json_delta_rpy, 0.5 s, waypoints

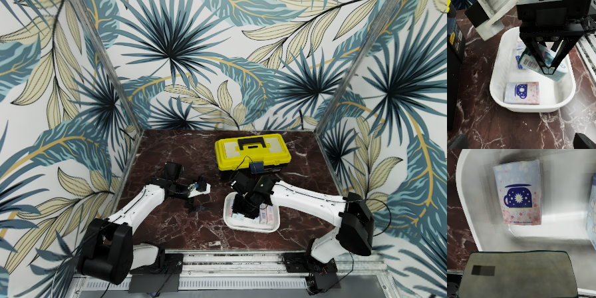R 167 -24 113, 1 26 -97, -23 -94 -25, 42. L 216 106 153, 0 -88 -48, -99 6 -11, 88. Camera -109 59 880, 63 -2 -78, -1 -100 2

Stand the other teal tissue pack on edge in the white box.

{"right": {"position": {"x": 25.9, "y": -32.4, "z": 30.6}, "rotation": {"roll": 30.9, "pitch": -9.4, "yaw": 8.1}, "grip": 0.35}, "left": {"position": {"x": 5.7, "y": -116.0, "z": 9.5}, "rotation": {"roll": -9.0, "pitch": -12.8, "yaw": -21.5}}}
